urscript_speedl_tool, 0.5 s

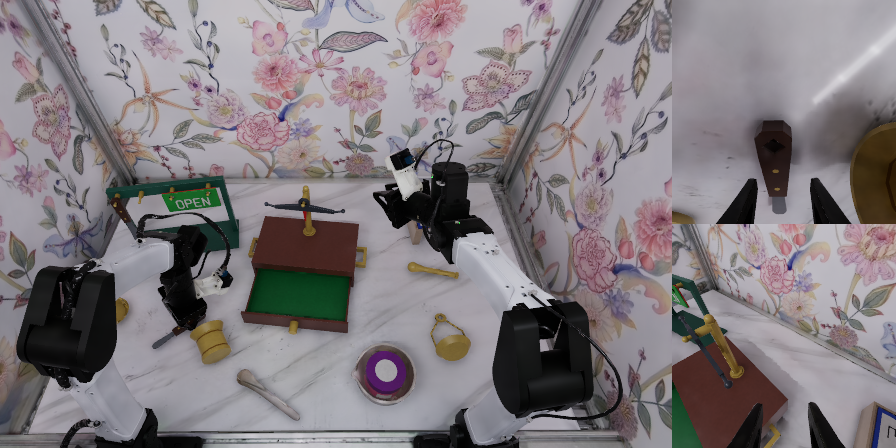R 102 612 601, -58 36 73, 79 0 62, 32. L -339 835 414, -13 99 -11, 67 0 -74, 38. Camera 865, 0 77 64, 100 0 0

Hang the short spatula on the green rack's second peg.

speedl(in_tool([0.000, 0.000, 0.000, 0.00, 0.00, 0.00]), a=5) # right
rq_move(168) # right
speedl(in_tool([0.000, 0.000, 0.003, 0.00, 0.00, 0.00]), a=5) # left
rq_move(150) # left
